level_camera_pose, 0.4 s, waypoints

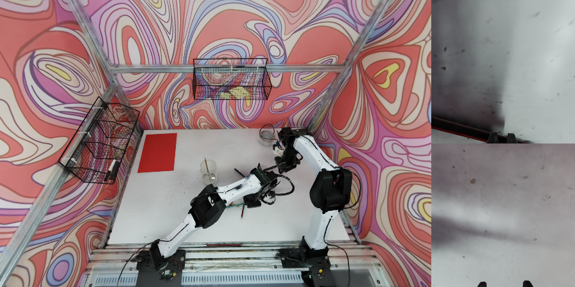R 332 783 445, 3 99 -10, 97 0 25, 25. L 153 880 317, -9 100 -3, 16 -1 -99, 6. Camera 904, -1 78 62, 100 1 0
R583696361503599490597500525025 L538720329491600497516499401006

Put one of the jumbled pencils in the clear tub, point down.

R580697357502600490595501530026 L533709330498600499520499402000
